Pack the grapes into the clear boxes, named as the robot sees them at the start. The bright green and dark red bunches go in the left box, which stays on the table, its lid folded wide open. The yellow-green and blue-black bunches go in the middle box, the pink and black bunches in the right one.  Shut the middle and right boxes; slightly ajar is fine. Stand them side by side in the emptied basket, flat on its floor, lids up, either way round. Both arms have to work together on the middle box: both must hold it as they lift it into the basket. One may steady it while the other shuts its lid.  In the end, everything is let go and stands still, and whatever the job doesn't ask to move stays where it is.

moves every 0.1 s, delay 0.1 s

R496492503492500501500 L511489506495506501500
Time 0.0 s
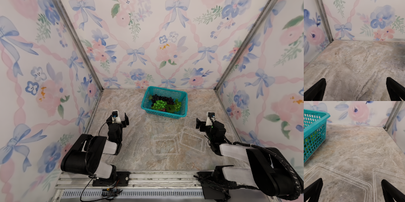C552 R599677346509539592600494492094 L443669353482515597598505518093

R493485505484499502500 L522478512490511502500
R491475509479500502500 L531467517487516502500
R488477506474499503500 L538471518483519503500
R487493497468499503500 L540494514475520505500
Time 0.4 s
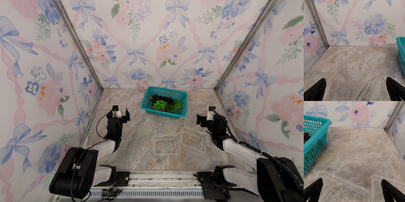C552 R597665353508548588600495494094 L449653360492516598600505507093

R489503491464500503500 L542508511472521507500
R491511487470500502500 L531513503477516505500
R491509487471500502500 L533511504480516506500
R490503487471500502500 L536512507480516506500
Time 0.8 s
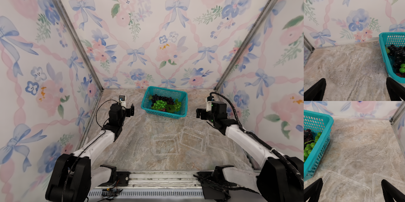C552 R595662354507566574600495494094 L459651364505533594599510491093

R491498492478500502500 L532508507485514505500
R490491494479500503500 L534504508487514505500
R490493491477500503500 L536506508487515506500
R491494493478499503500 L534505510488514505500
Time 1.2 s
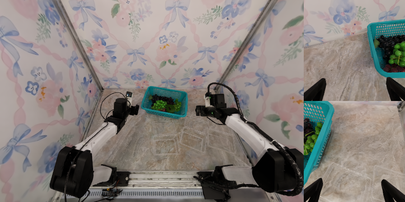C552 R593658355506582557600496495094 L470653368516549586596513474093

R490491493478499503500 L537505511489514505500
R490491489476499502500 L538506510488514506500
R490492490478500502500 L536506509490513506500
R490491489477500502500 L537506509489514506500
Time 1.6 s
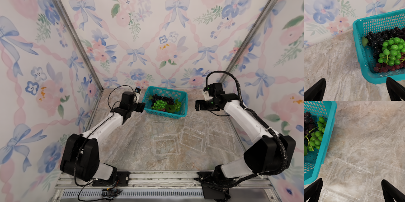C552 R591653358503590543600498497094 L482654373524558577591515460093

R489491486475500502500 L537507509488515506500
R490492487477500502500 L534505509489514505500
R493498484482500502500 L536507508489515506500
R496504479486500501500 L538509507487515507500
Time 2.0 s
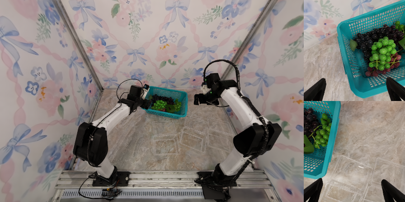C552 R588648360501596529600500497094 L492655377530567568584515448093

R497505481490500501500 L535508506489514506500
R497503489494500501500 L536509505488515506500
R497501493496500501500 L532511502487514506500
R497501495497500500500 L532509504488513506500
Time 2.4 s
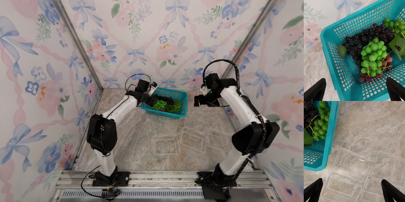C552 R588649356501597522600500497094 L504655383534574558575515436093

R498501497 L522510498490510504500
R498501499 L517511494490509504500
L515509495490508504500
L517506499492508503500
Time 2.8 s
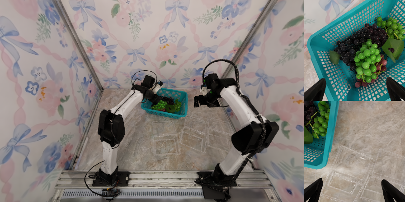C552 R588650355501598520600500497094 L510656385536579550569513429093

L516508497493508503500
L513510493492507503500
L511509494493506502500
L511508496494505502500
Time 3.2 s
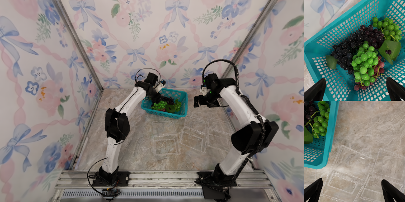C552 R588650355501598520600500497094 L514657386536582545565512425093

L511507496494505502500
L512507496494505502500
L509508495494505501500
L505509492495504501500
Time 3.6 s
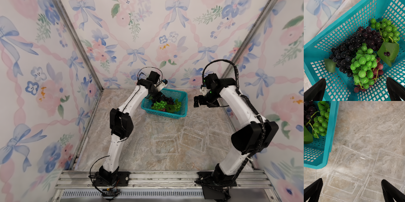C552 R588650355501598520600500497094 L517656387536583542563512423093

L503508492495503501500
L503507494496502500500
L504506495497502500500
L504506496497502499500
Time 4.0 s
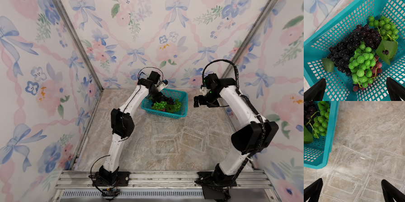C552 R588650355501598520600500497094 L517657386536584540562511422093

L504505497
L503504498
L502501499
L501499499
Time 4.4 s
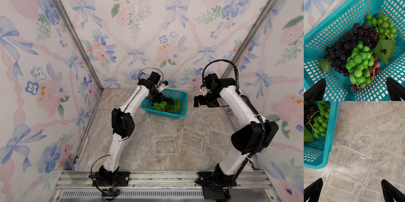C552 R588650355501598520600500497094 L518659385537585537561508421093

L501497500
L500498501
L500498501
L500498501
L500498501
L500498501
L500498501
L500498501
L500498501
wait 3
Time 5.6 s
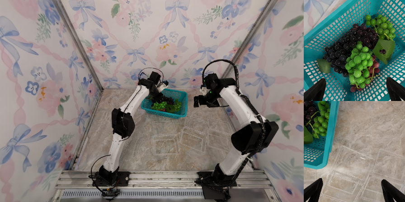C552 R588650355501598520600500497094 L518659385537585538561508421093

hold
L504514503499498501500
L508528505498497502500
L509533506497497502500
L508545506496496503500
L504551506496496503500
L501545506497496502500
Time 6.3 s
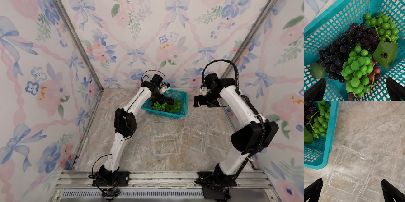C552 R588650355501598520600500497094 L522668386536586536561508421093

L500543506498496501500
L500542506500497501500
L499539505500497501500
L499534505
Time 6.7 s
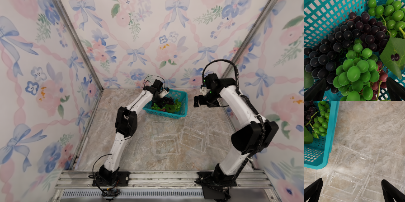C552 R588650355501598520600500497094 L522680386534588534562506422093

L500525506
L499523505
L497523502
L496522500498498502500
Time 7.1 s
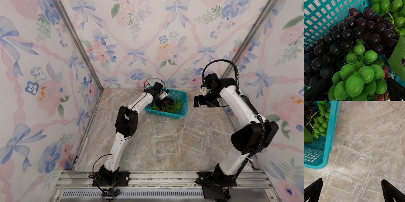C552 R588650355501598520600500497094 L523683388536586537562508422093

L496521498498498502500
L495519498497498502500
L495519497497498502500
L495517497497498502500
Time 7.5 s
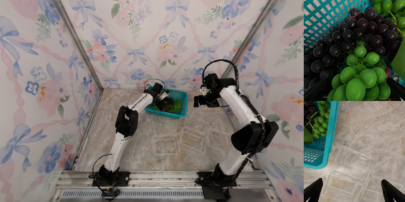C552 R588650355501598520600500497094 L523684389536585538562508422093

L495517497497498502500
L495516496497498502500
L496513496497498502460
L496510496497499502460
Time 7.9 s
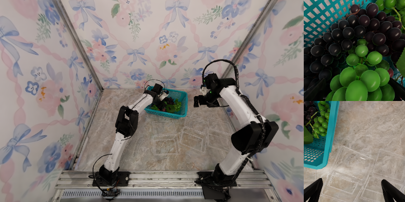C552 R588650355501598520600500497094 L523687388535586537563507423075

L496506498498499502460
L497502500499500501460
L497500500499500501460
L497502499499500501468
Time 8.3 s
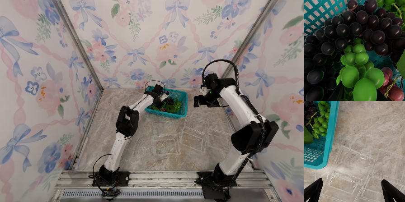C552 R588650355501598520600500497094 L523688388535586537563507423031

L497502498499500501470
L497502499499500501471
L497502498499500501471
L497487498
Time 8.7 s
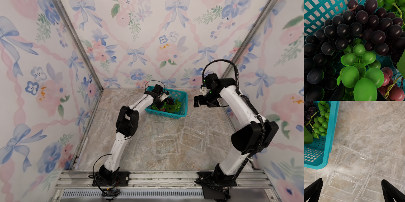C552 R588650355501598520600500497094 L523688388535586537563507423030

L498472497
L498472497
L500460500503500498490
L503449502507500496490
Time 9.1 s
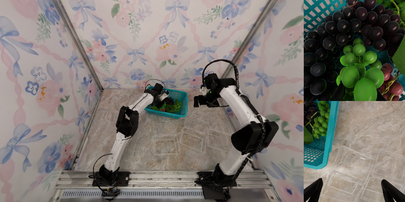C552 R588650355501598520600500497094 L521686386531589533563506423030

L505435505510501493490
L508435507512501492490
L509423508514501491490
L509426509514501491490
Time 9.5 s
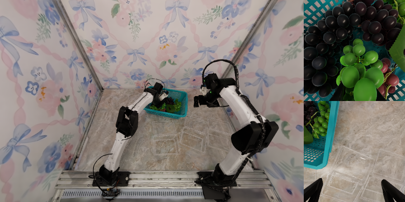C552 R588650355501598520600500497094 L520683385530590531563506423030

L510416509516501489490
L509424508515501490490
L509417507516501489490
L510425508515501490490
